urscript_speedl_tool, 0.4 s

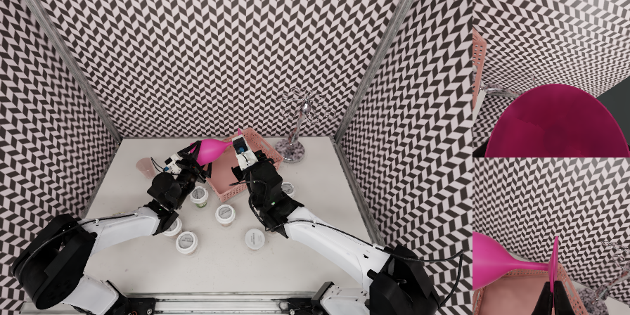R 18 477 434, -24 3 97, 91 -33 24, 4. L -112 519 456, 42 -17 89, -30 -95 -4, 79. Camera 793, -1 77 64, 100 1 0

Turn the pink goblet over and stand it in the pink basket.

speedl(in_tool([-0.019, -0.003, 0.003, 0.01, 0.02, 0.23]), a=5) # right
rq_move(255) # right
speedl(in_tool([-0.002, 0.016, 0.001, 0.13, -0.01, 0.19]), a=5) # left
rq_move(49) # left
